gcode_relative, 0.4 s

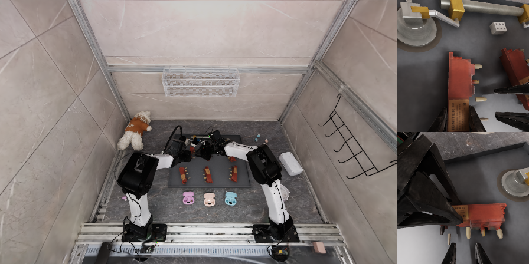R 421 63 47, 18 72 -66, 97 -26 -2, 22. L 417 119 35, 55 -40 -74, -22 -92 33, 23. Camera -121 62 902, 64 0 -77, 0 -100 1

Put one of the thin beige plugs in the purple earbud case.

T1 G91 G1 X-0.1 Y0.0 Z0.0 A-0.1 B-0.1 C0.1 S21.7
T2 G91 G1 X0.0 Y0.0 Z0.0 A0.0 B0.0 C0.0 S18.1
